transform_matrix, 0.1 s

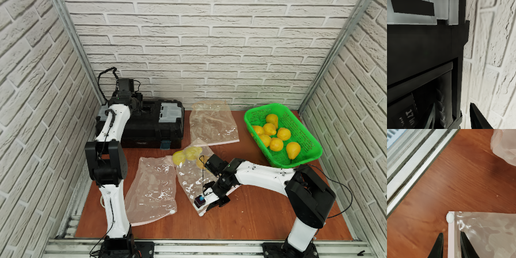R 157 5 56, -34 45 -83, 80 59 0, 21. L 597 326 200, 73 0 -69, 69 -1 73, 41. Camera -120 64 895, 63 0 -78, 0 -100 1
right matrix: -0.489 0.805 -0.337 0.157 0.665 0.593 0.453 0.005 0.564 -0.003 -0.825 0.056; gripper: 0.021
left matrix: 0.009 0.688 0.726 0.597 1.000 -0.012 -0.002 0.326 0.008 0.726 -0.688 0.200; gripper: 0.041

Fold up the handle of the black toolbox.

right matrix: -0.488 0.805 -0.337 0.157 0.665 0.593 0.454 0.005 0.565 -0.002 -0.825 0.056
left matrix: 0.017 0.704 0.710 0.599 1.000 -0.016 -0.008 0.321 0.006 0.710 -0.704 0.180
